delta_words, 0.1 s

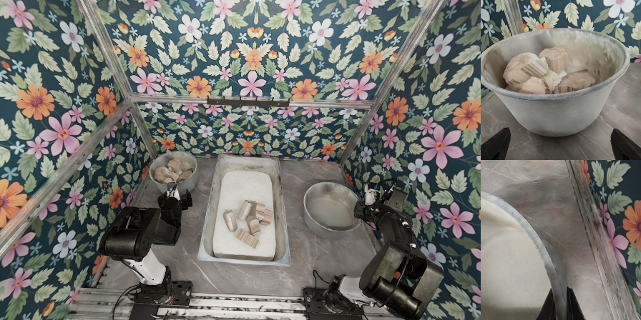R 520 725 407, 14 78 60, 96 3 -27, 8. L -290 760 506, -21 26 94, 98 5 20, 92. Camera 865, 1 72 69, 100 -1 0

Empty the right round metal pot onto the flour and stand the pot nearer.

R left 20 down 26 near 11 tipnear 3 cw 2 tipleft 9 close 8 L right 0
